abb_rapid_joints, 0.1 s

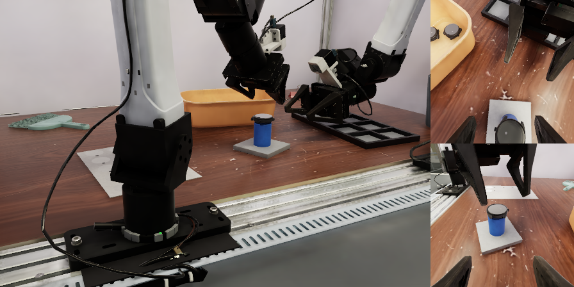R joints 10 101 28 18 -77 -55, 235 -98 65, -4 98 -19, 100 4 2, 66. L joints -49 85 51 -16 8 11, 233 -7 109, 32 -58 -75, -89 -46 -2, 63. Camera -429 419 266, 86 -41 -32, -43 -90 0
T_ROB_R: MoveAbsJ [9.7,101.1,28.3,18.1,-77.3,-54.5], vmax, fine, tool0;
T_ROB_R: g_MoveTo 66.0;
T_ROB_L: MoveAbsJ [-49.3,84.5,51.3,-15.7,7.5,10.9], vmax, fine, tool0;
T_ROB_L: g_MoveTo 63.2;

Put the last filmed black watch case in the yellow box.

T_ROB_R: MoveAbsJ [9.8,101.3,29.2,12.7,-79.7,-57.5], vmax, fine, tool0;
T_ROB_R: g_MoveTo 66.5;
T_ROB_L: MoveAbsJ [-50.4,88.6,60.9,-33.2,5.2,12.2], vmax, fine, tool0;
T_ROB_L: g_MoveTo 64.0;
